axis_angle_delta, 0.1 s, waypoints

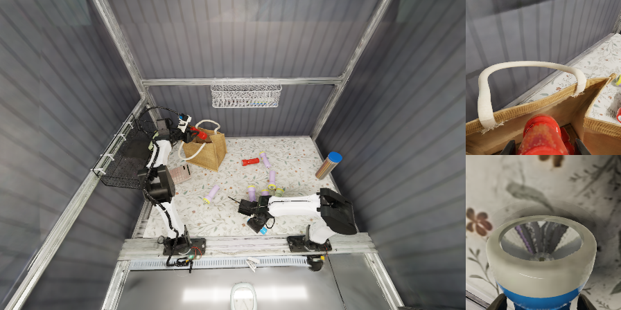R 90 -56 29, 0 1 -100, 72 -69 -1, 48. L 549 278 270, 66 -67 -34, -71 -71 3, 40. Camera -133 62 875, 63 0 -77, -2 -100 -1

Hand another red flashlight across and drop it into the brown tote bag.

right position: 0.1 0.6 -1.1; rotation: 0.92 -0.13 0.37 1.3; gripper: 4.4
left position: -0.3 -0.5 0.5; rotation: 0.02 -0.99 0.12 2.6; gripper: 6.1
